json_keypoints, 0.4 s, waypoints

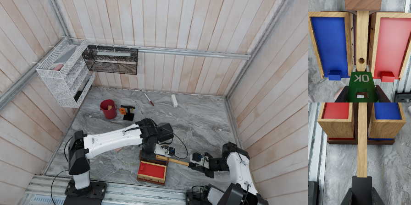R 137 -234 112, 9 71 -69, 99 -11 1, 23. L 159 -9 162, 2 -2 -100, -100 8 -2, 35. Camera -106 -41 880, 64 4 -77, 9 -100 2
{"right": {"points": [126.3, -319.6, 195.4, 115.1, -231.4, 111.9, 158.2, -236.2, 112.3]}, "left": {"points": [156.2, -7.5, 282.1, 131.3, -7.3, 161.5, 186.4, -11.6, 162.7]}}

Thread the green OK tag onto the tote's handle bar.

{"right": {"points": [126.2, -319.4, 195.5, 120.4, -231.8, 112.2, 152.7, -235.4, 112.5]}, "left": {"points": [160.1, -14.0, 267.9, 139.3, -13.7, 147.7, 183.2, -18.0, 148.2]}}
